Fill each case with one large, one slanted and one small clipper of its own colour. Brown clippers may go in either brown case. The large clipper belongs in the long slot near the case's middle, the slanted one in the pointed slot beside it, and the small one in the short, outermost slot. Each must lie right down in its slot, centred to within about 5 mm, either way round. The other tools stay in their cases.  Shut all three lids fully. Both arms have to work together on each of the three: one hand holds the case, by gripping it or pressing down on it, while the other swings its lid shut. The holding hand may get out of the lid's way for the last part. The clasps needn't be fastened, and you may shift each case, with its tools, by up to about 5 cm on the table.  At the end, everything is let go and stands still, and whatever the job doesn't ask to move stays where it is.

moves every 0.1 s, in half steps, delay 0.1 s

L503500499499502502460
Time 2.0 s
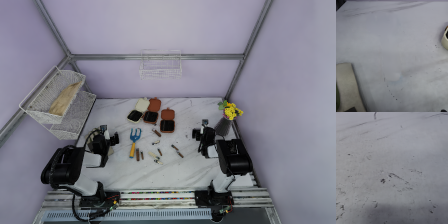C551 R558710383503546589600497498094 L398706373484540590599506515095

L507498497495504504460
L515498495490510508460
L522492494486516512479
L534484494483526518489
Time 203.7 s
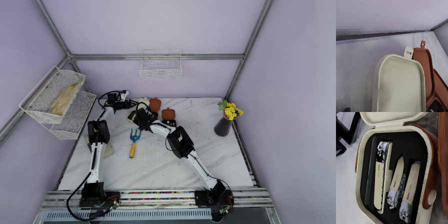C551 R441714404448562558569571486000 L435711444585530544550428453068

R506516494496500495500 L509496501
R506516494496500495500 L509498501
R506516494496500495500 L507498500
R506516494496500495500 L507498500
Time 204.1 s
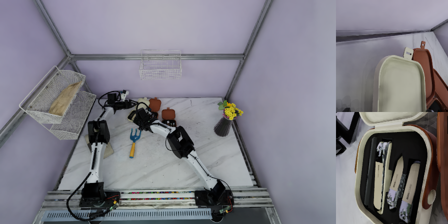C551 R441714404448562558569571486000 L435710444585530544550428452068

R506516494496500495500 L507498500
R506516494496500495500 L507498500
R506516494496500495500 L504498500
R506516494496500495500 L504500500
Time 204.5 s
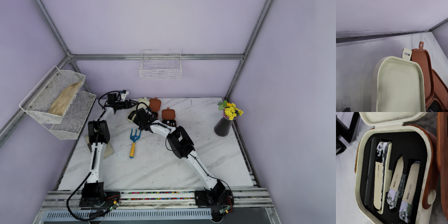C551 R441714404448562558569571486000 L436710444585529544549428451068

R506516494496500495500 L504500500
R506516494496500495500
R506516494496500495500
R506516494496500495500
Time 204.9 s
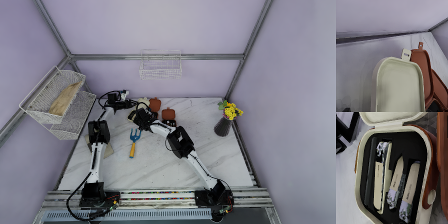C551 R441714404448562558569571486000 L436710444586528544549428451068

R506516494496500495500
R506516494496500495500
R506516494496500495500
R506516494496500495500
R506514494496500495500 L501500498
R507514492494500494500 L504500498
R510514492494500494500 L513500494
R510512492494500494500 L521500492
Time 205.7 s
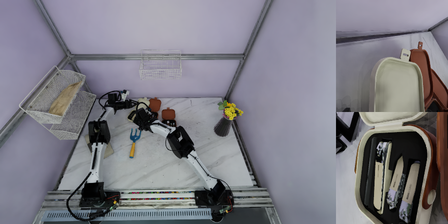C551 R441714404448563558569571486000 L436710444586528543549428451068

R509514493494500494500 L529502487
R507514492494500494500 L537502485
R506512494496500495500 L536502487495498501500
R506512494496500495500 L529502490495498501500
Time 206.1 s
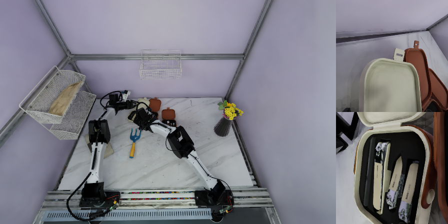C551 R442714404448563558570570485000 L440710443586527543548429448068

R506512494496500495500 L519496492498498496500
R506512494496500495500 L508490495501500491500
R506512494 L506482494508506486500
R505512496 L507476492516514484500
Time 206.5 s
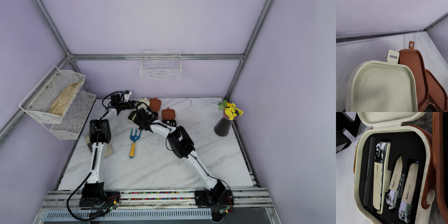C551 R442714404449564558570570485000 L443709443587524543546428447068

R503512495 L506472490529520487500
R503512495 L504470486541524490500
R503512495 L502468485550524495500
R502512497 L500468484554522500500
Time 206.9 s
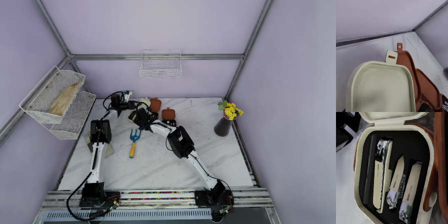C551 R442714404449564557570570485000 L445707442591515538537431437068

R502512497 L502466485556518508500
R502512497 L501464487556512515500
R502512497 L503462490553506525500
R502512497 L502460492549500532500
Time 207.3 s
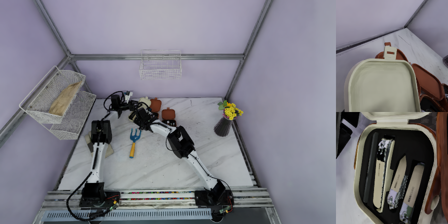C551 R442714404449564557570570485000 L446707440594511533534446423068

R502512497 L501446491545496538500
R502510497 L500434493544494543500
R502512497 L495422485548500545500
R500512496 L487420478549508543500
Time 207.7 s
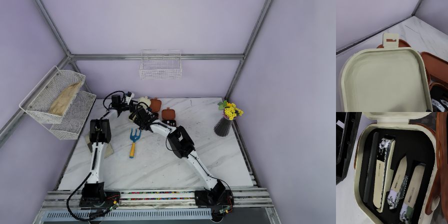C551 R442714404449564557570570485000 L446707439591521536541464416068

R500510496 L478424463549516539500
R500510496 L469426451547522535500
R500510496 L459426436541524529500
R500510496 L452424425537524524500
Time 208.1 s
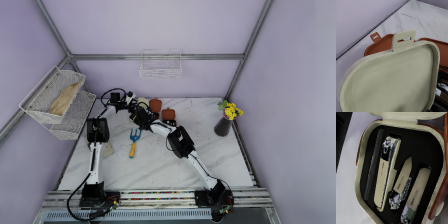C551 R442714404449564557570569484000 L445703434589531532538487408068

R499510497 L448432415529520517500
R499510497 L451444407521516512500
R499510497 L467454427513512505500
R499510497 L476462439511510502500
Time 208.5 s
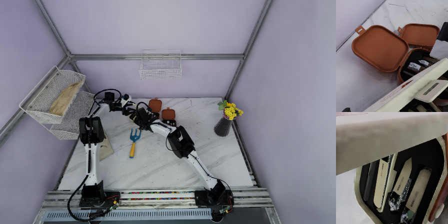C551 R443714404449565557570569484000 L438699424588537529531499405068

R498510496 L482468445512508500500
R498508496 L485468451508506498500
R498508496 L488462462509504496500
R493494503503500502500 L494456475509504496500
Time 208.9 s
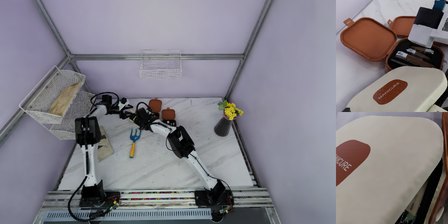C551 R443715403450565557571569484000 L435700418588538527529501404068

R491484507506500506500 L495456481509504496500
R491482507506500506500 L498454485508504495500
R488476509508500507500 L497452486508502495500
R487470511509500508500 L497454486508502495500
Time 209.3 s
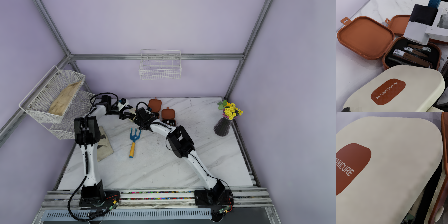C551 R443715403450565557571569484000 L435700417589538526528501404068

R486464512511500509500 L497452486508502495500
R485460514510500511500 L497456489508502495500
R482454515512500512500 L494466494507500497500
R481452516513500513500 L495484497
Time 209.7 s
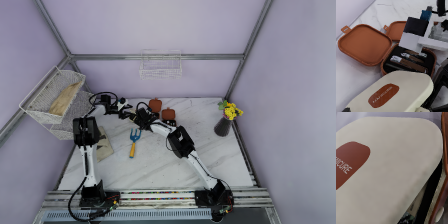C551 R443715403450565557571569484000 L435695415590536526527503404068

R480448518513500513500 L497502498
R479444520515500514500 L499512502
R479444520515500514500 L500510504
R478444517515500514500 L500506504
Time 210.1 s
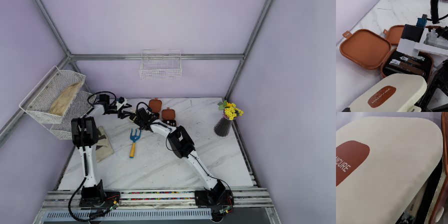C551 R443715403450565557571569484000 L435694414590535527527504404068

R480444518515500514500 L500506504
R480444518515500514500 L500508504
R479444520515500514500 L501508503
R480444518515500514500 L499508502
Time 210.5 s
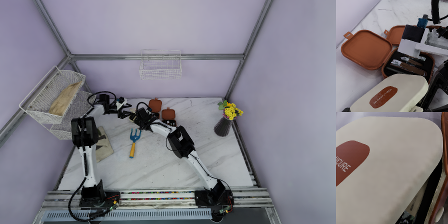C551 R443715403450565557571569484000 L435693415590535527527505404068

R480446518515500514500 L499508502
R481446519515500514500 L500508500
R481448519513500513500 L500508500
R483448520513500513500 L500508500
R485454517512500512500 L500508500
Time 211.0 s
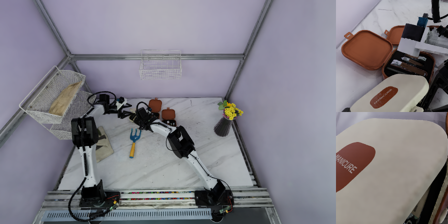C551 R442713404449564558570570485000 L435693415590534527527505404068

R489468510509500508500 L500508500
R495482504504500505500 L500506500
R499488502 L500506500
R501490503 L500506500
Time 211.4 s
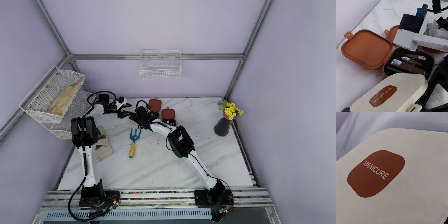C551 R441709406446559560567573488000 L435693415590535527527505404068

R500492500 L500506500
R501494498 L500506500
R499494497 L500504500
R501494498 L500504500
R501494498 L500504500
hold
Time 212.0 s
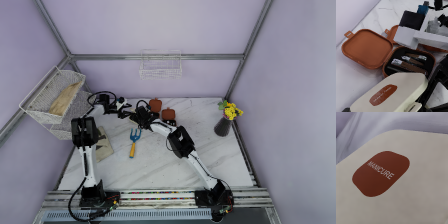C551 R440708406446558561567574488000 L435694415590535527527505404068

hold
R501508498
R501510498
R501510498
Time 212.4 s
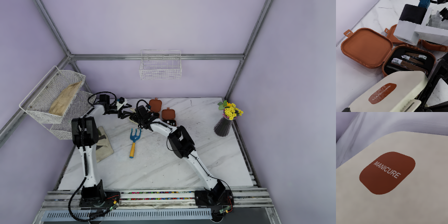C551 R440707406446558561566574488000 L435694415590535527527504404068

R502486497502500501500
R503462495505500503500
R512448488506500506500
R515434486508500507500
R526440476508500507500 L498502496
